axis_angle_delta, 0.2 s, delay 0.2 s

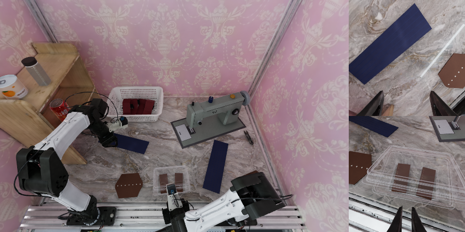R 52 -44 96, 75 22 -62, 28 -96 0, 14. L 304 252 155, 10 -17 -98, -82 -57 1, 65. Camera -128 -55 867, 63 0 -77, 0 -100 0

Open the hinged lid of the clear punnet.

right position: 3.1 0.6 -2.6; rotation: -1.00 0.03 -0.09 0.6; gripper: 1.4
left position: 0.0 0.0 0.0; rotation: 0.89 -0.16 -0.42 0.1; gripper: 6.6
